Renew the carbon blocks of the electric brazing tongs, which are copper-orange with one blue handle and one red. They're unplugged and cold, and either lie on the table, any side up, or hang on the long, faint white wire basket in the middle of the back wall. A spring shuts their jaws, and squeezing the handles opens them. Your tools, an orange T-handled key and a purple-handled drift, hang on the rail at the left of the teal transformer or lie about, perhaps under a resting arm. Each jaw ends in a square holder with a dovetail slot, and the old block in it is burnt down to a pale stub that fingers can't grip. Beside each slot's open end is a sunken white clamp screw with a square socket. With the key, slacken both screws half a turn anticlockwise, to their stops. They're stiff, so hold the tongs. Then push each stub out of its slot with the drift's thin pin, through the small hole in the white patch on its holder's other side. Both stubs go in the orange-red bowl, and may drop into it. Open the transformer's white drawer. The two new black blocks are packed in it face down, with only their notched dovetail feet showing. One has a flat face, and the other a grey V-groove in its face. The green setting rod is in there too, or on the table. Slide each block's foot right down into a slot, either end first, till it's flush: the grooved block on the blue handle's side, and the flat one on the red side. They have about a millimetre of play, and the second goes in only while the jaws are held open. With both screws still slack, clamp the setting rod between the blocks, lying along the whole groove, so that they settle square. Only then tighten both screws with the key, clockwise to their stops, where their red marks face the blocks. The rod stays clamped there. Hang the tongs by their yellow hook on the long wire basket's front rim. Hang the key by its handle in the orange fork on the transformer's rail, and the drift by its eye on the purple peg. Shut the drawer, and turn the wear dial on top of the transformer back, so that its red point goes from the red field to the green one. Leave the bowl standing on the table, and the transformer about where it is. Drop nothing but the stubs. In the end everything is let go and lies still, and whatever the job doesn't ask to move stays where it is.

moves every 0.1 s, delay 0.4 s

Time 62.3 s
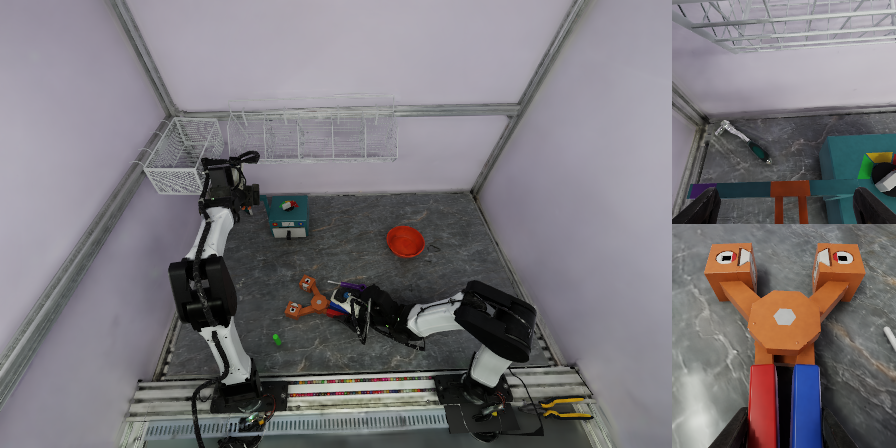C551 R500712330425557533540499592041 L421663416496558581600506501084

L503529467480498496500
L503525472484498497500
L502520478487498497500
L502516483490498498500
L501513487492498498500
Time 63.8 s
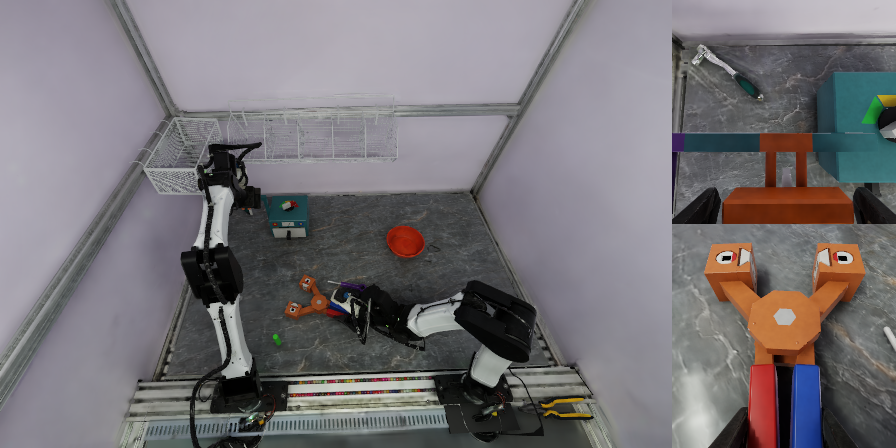C551 R500712330425557533540499592041 L422672410498585553600501503084

L500496502
L500496502
L500495504
L500494505501502500500
L500493506
L500496506
L500506501497502500500
L500512498496502500500
L501513497496502500500
L501512498496502500500
L500510498496502500500
L500509499497502500500
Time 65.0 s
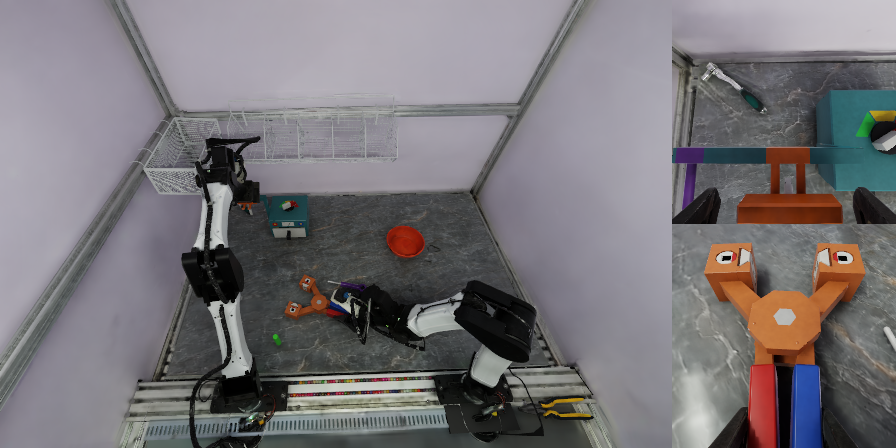C551 R500712330425557533540499592041 L421666412497582557600501503084

L501507499
L501502500
hold
hold
L501499500500500499466
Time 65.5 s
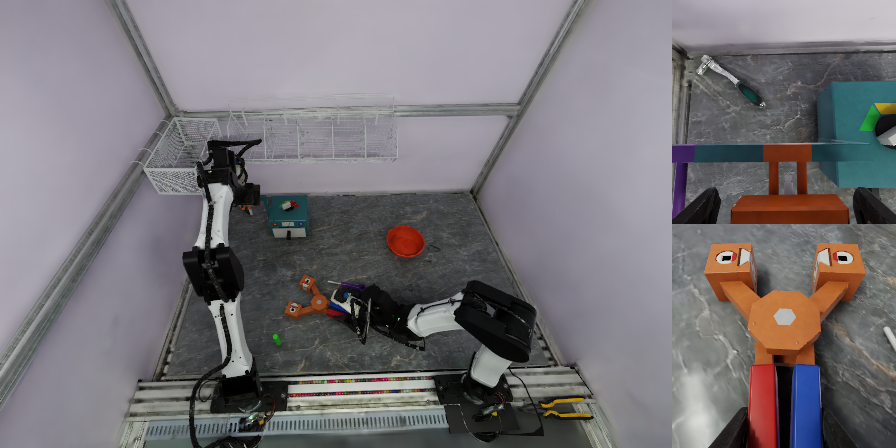C551 R500712330425557533540499592041 L422669412498584554600502502084

L501499500500500499466
L501499500500500499482
L500499500500499499486
L501499500500499499486
L500499500500499500486
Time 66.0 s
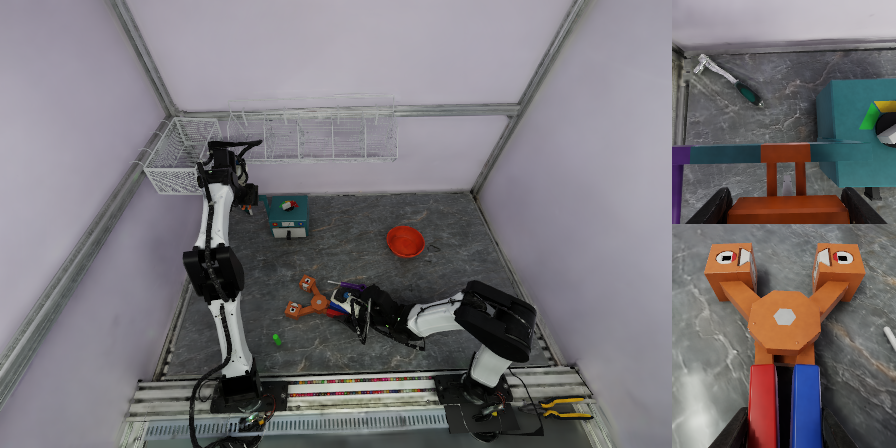C551 R500712330425557533540499592041 L422670412498584554600501501067

L500498501
L499498501
L499494500
L499490498
L499485491
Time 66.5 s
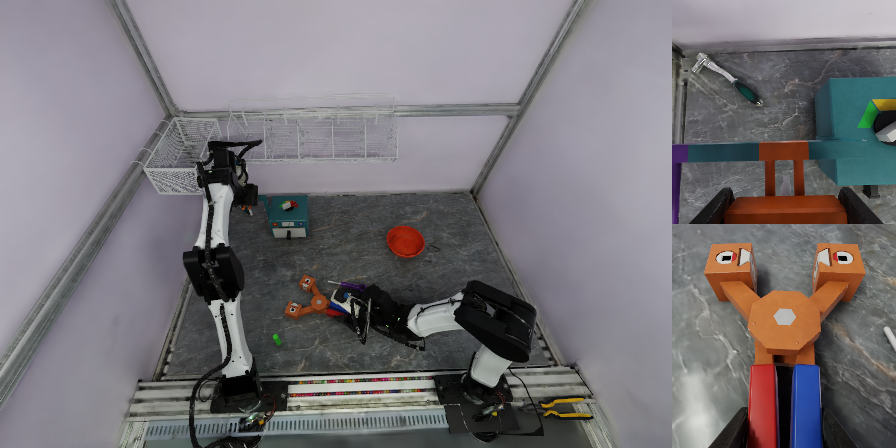C551 R500712330425557533540499592041 L422670411499585553600501501066

L499483484
L499487471
L501484460
L503479459504504501490
L506482460504508500490
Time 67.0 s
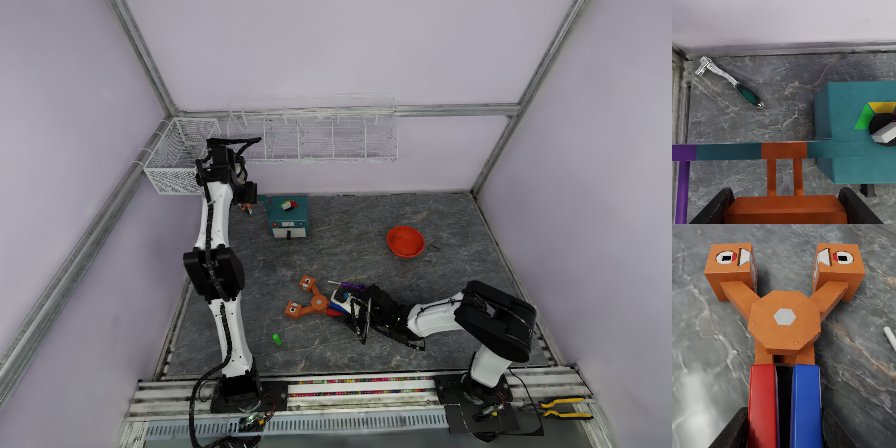C551 R500712330425557533540499592041 L422668411499584554600501501066

L513491470503516500490
L517495480505522501490
L521496484506527501490
L523496483506529501490
L524493482506530501490
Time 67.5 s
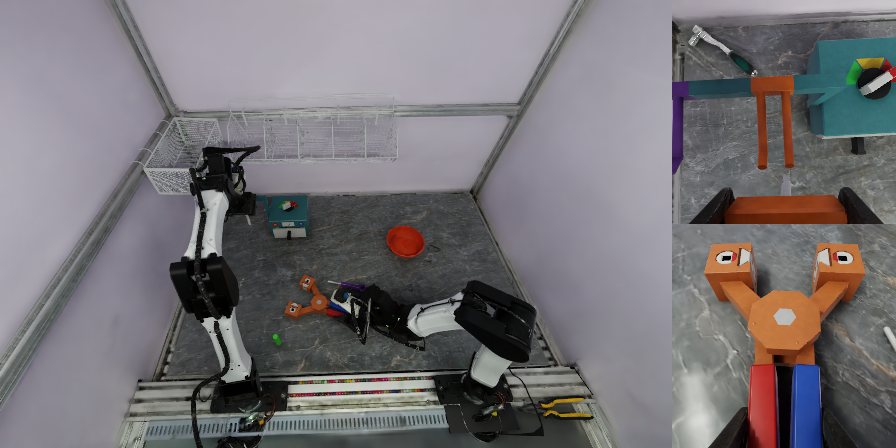C551 R500712330425557533540499592041 L425667397502587550600500498066

L525492481507530501490
L526493479506531500490
L527495477505531500490
L529497476505531500490
L530500472503531499490
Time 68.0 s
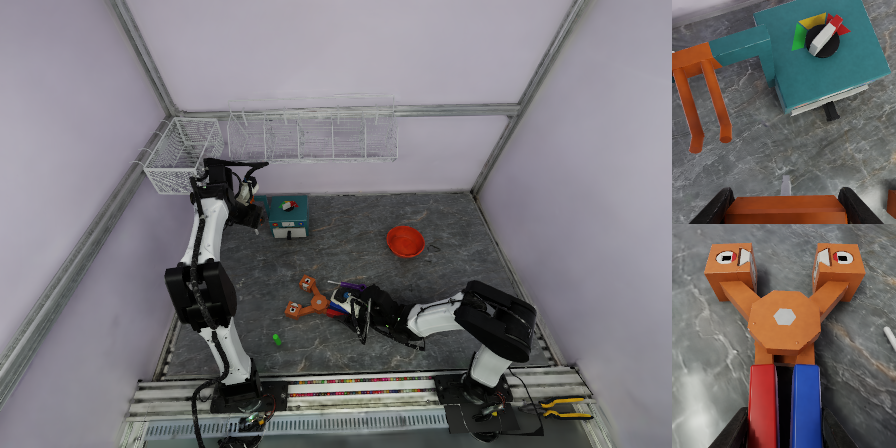C551 R500712330425557533540499592041 L432670390517587547595498469066

L530500470502532499490
L532499471502532499490
L532500469502532499490
L532502468501532498490
L531504467500532498490
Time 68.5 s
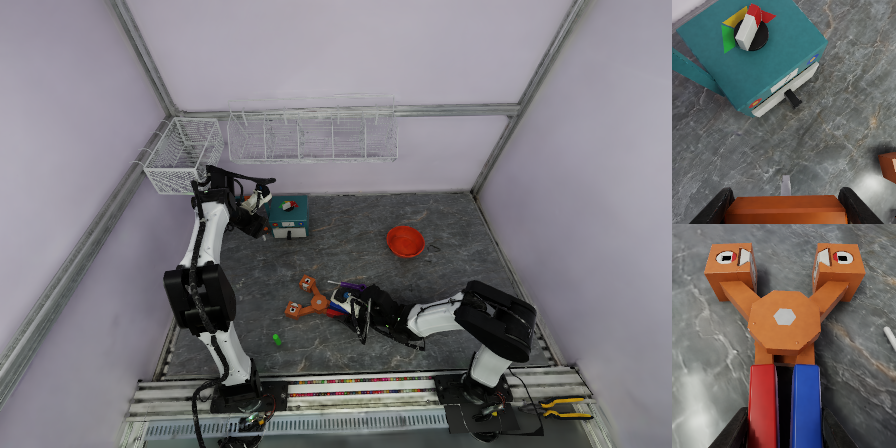C551 R500712330425557533540499592041 L440672385532586540579499439066

L530504467500532498490
L530506467499531497490
L530507467498531497490
L529509467497531497490
L529511468497531497490
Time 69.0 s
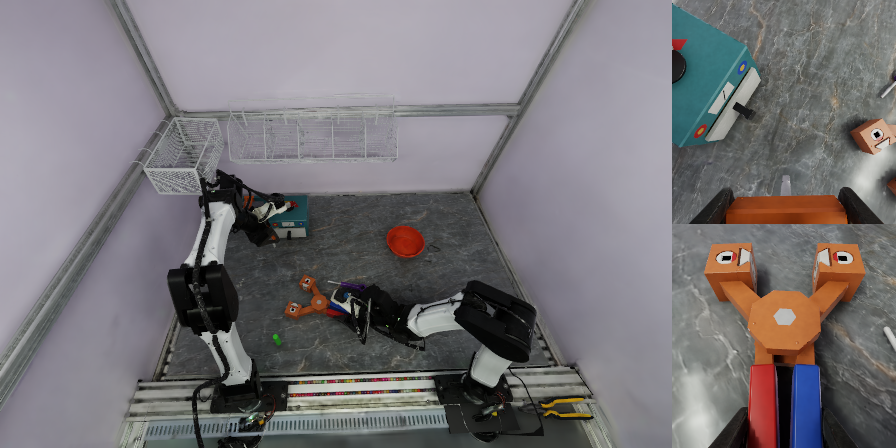C551 R500712330425557533540499592041 L449673378544585528553501415066

L528510468497531497490
L528507469497531497490
L528506469497530497490
L527505468497530497490
L526506467496530497490
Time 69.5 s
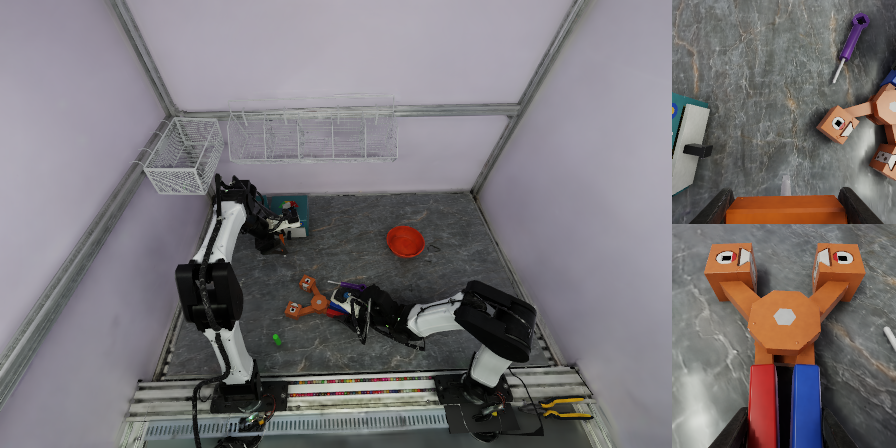C551 R500712330425557533540499592041 L459676370550586511519501402066

L525506467496529497490
L521508469495527497490
L518510470495524498490
L510507476495516498490
L504509480495510499490
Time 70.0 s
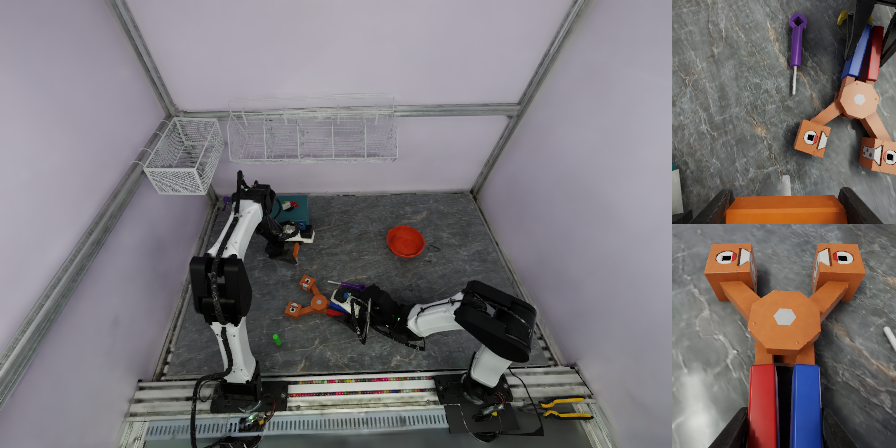C551 R500712330425557533540499592041 L470680364551586493483502402066

L500512482494506500490
L499514483493504500490
L499515485494503500490
L499514487494502500490
L499514487494502500490
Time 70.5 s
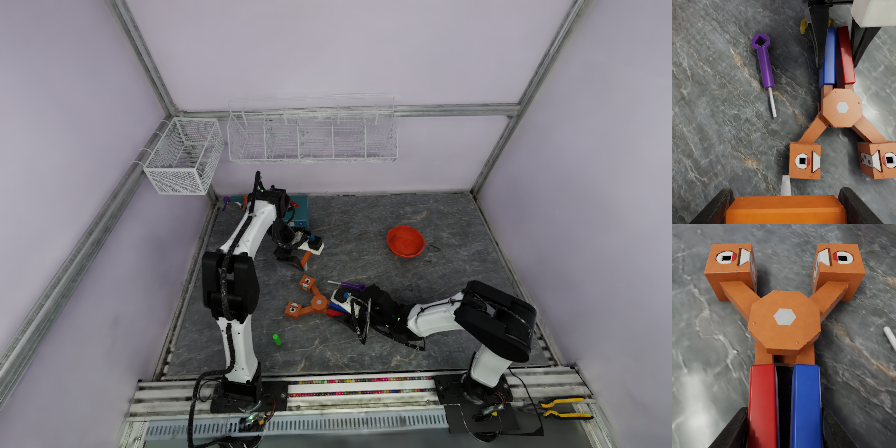C551 R500712330425557533540499592041 L477682360549585483461504408066

L499513487494502500490
L498514487494501500490
L498514487494501500490
L498511487494501500490
L499507487494501500490
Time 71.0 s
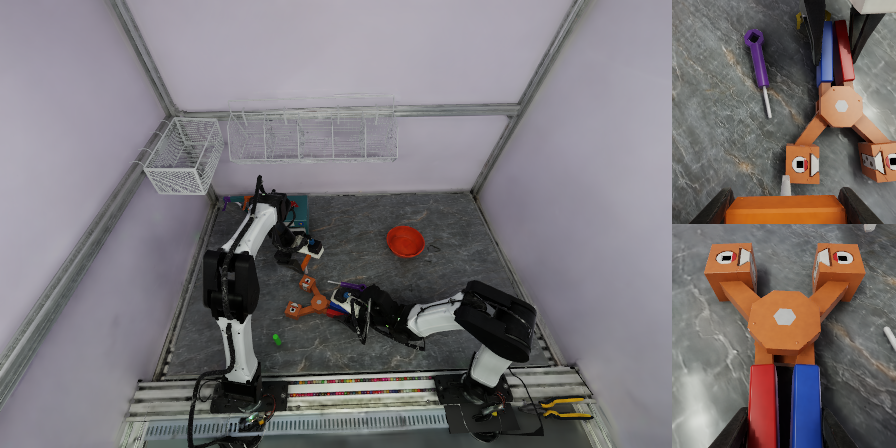C551 R500712330425557533540499592041 L476686359549585481460503409066

L499506486494501500490
L499506485494501500490
L499505485493501500490
L499503488495501500490
L500500491496501500490
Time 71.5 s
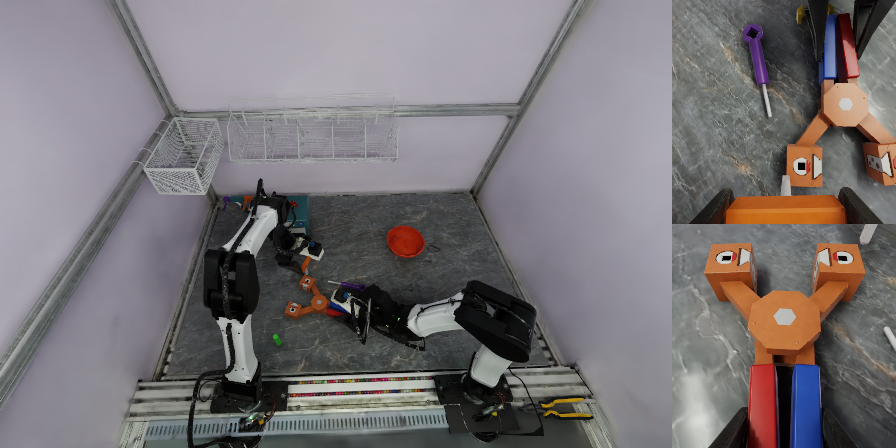C551 R500712330425557533540499592041 L476688359549585482459504409066

L500500493497501500490
L500499494
L500499497
hold
hold
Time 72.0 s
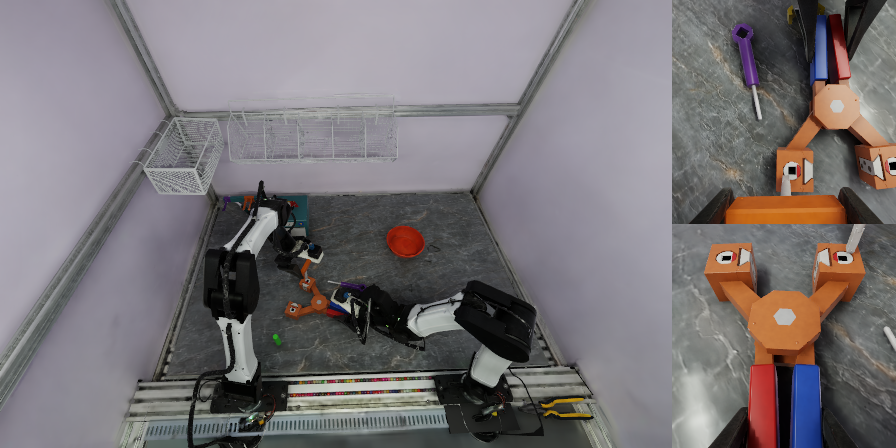C551 R500712330425557533540499592041 L476690357549584478459500409066

hold
hold
hold
L502499501
L504499500
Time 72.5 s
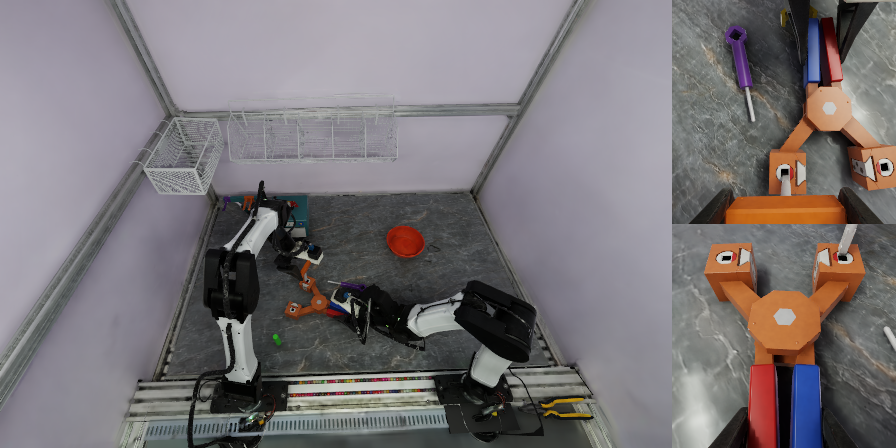C551 R500712330425557533540499592041 L476690356549584476458498409066

L504500500
L503502500
L502504501
L502507501
L502506502
L501505502
L501503502
L500503501
L500503502
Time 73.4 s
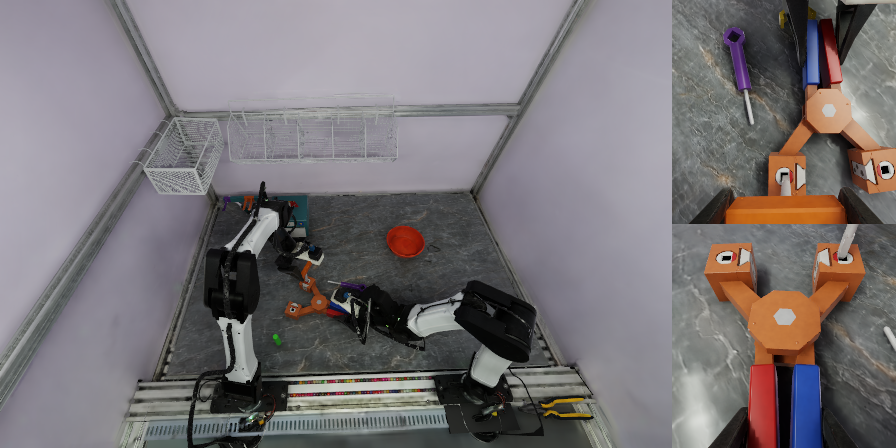C551 R500712330425557533540499592041 L477691355549584476458498409065

L500503502
L500502501
L500502501
hold
hold
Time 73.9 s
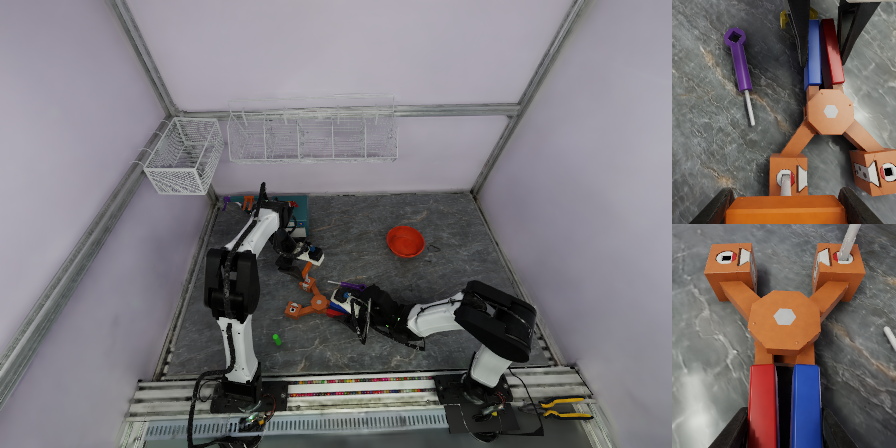C551 R500712330425557533540499592041 L477691355549584476458499409065

hold
hold
R500500500500501500490 L500502500500498500490
R499500499500502500490 L500505500500496500490
R498500498 L500504500500489500490
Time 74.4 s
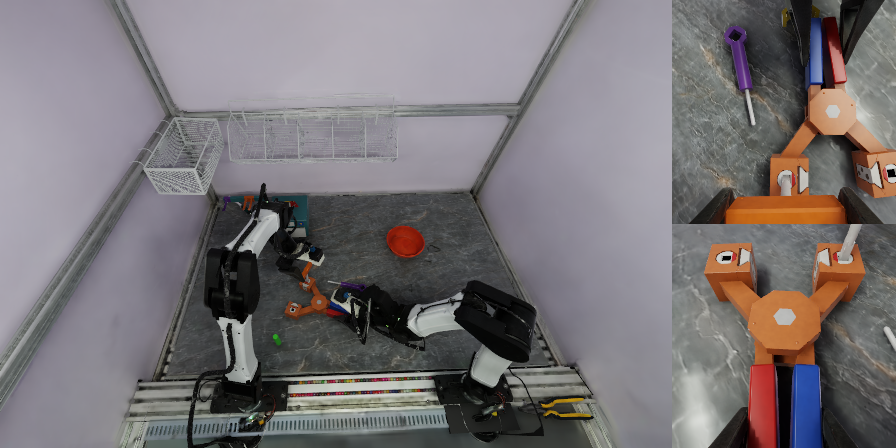C551 R500712330425557533540499592041 L477692355549584476458499409065

R497500498500503500490 L500500501501482500490
R497500498500504500490 L499497501501476501490
R496500497500504500490 L500497501500473500490
R496500497500504500490 L500497502498471500490
R496500497500504500490 L499497502498469500490
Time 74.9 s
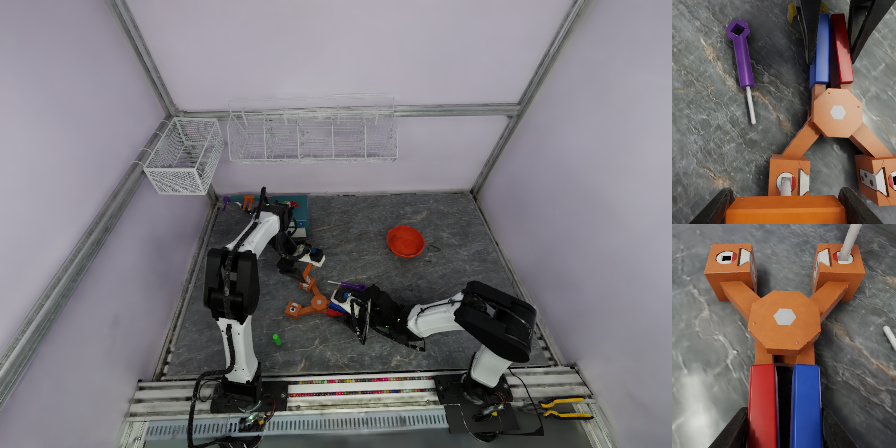C551 R500712330425557534541499591041 L477694355550584479463499407065

R495500497500503500490 L498497502497469500490
R495500497500503500490 L498498502497468500490
R494500497499503500490 L497498502497468501490
R494500497499503501490 L496498502497468501490
R494500497499503501490 L495498502497468502490
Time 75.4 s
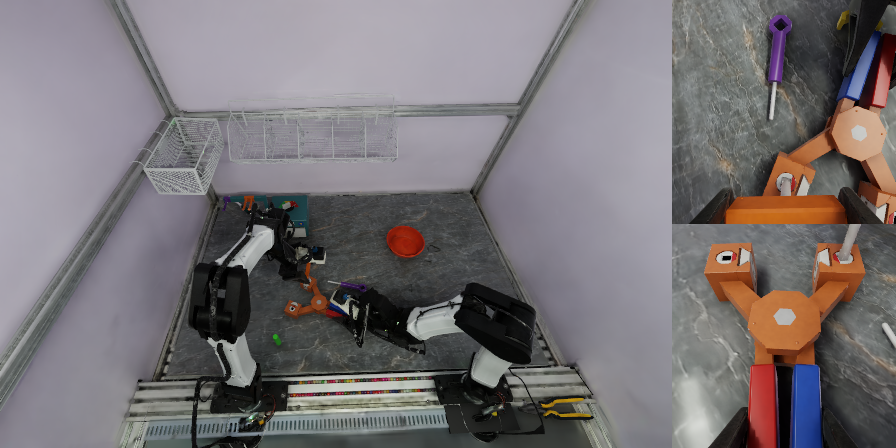C551 R500712329427557537544499590041 L478694355554584498492502400065

R493500497499503501490 L495498503497467501490
R493500498499504501490 L495498503498467501490
R493500498499504501490 L494498503498466501490
R492500498499503501490 L494498503498466501490
R492500498499503501490 L493498503498466501490
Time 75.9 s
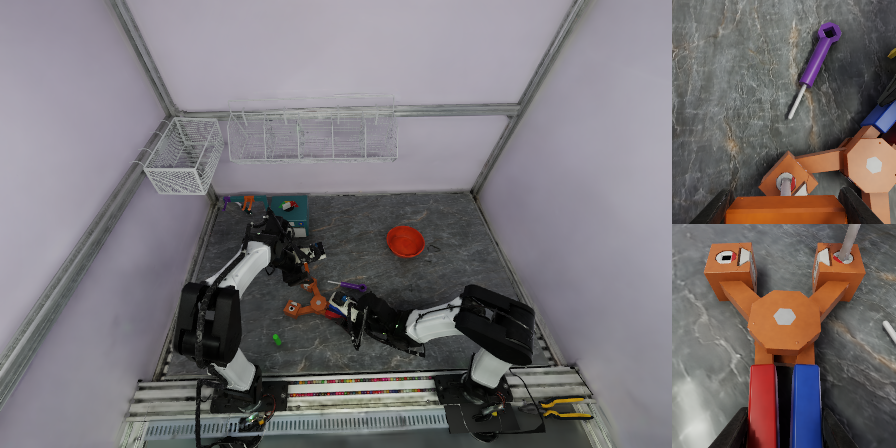C551 R499712328428557540547498588041 L478694356552584517527502404065

R492500498499504501490 L493499502498466501490
R491500498499504501490 L492499502498466501490
R491500499499504501490 L491499502498466501490
R491500499499503501490 L491499502498466501490
R490500499499503501490 L490499501499466501490
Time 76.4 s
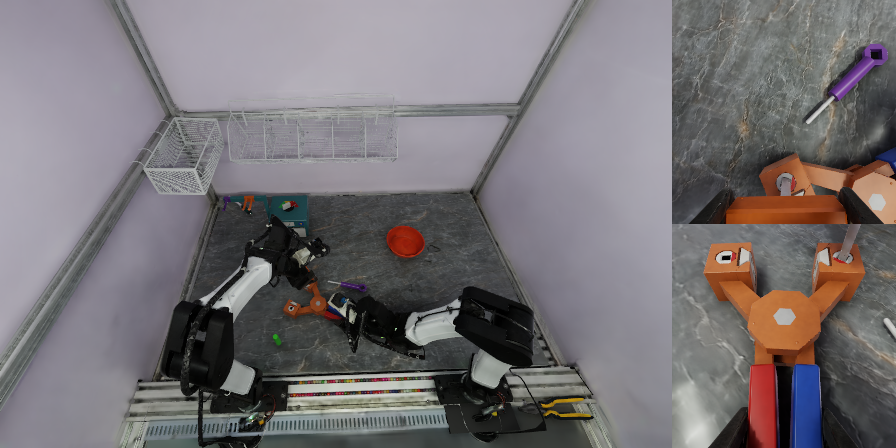C551 R499712327429557542550498586041 L478694356543584533559502419065

R490500499500503501490 L490498501499466501490
R490500499 L489498500500466501490
R490500499500503501490 L489498500500466501490
R489500499 L488498499500466502490
R489500499499503500490 L488498499500466502490
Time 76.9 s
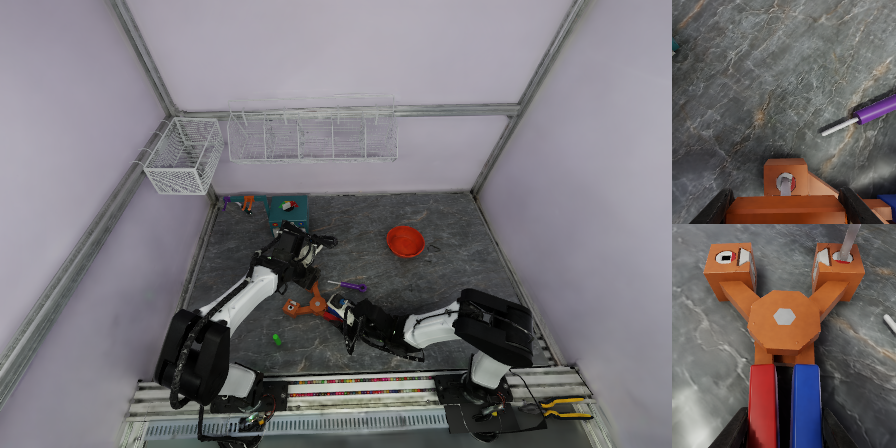C551 R498712326431557545554499584041 L478694356528585545583502445065

R489500499 L488499499500467502490
R489500499499503501490 L488499500500467502490
R490500499 L489498500499467502490
R489500499500503501490 L489498499499467502490
R489500499 L489498499500467503490
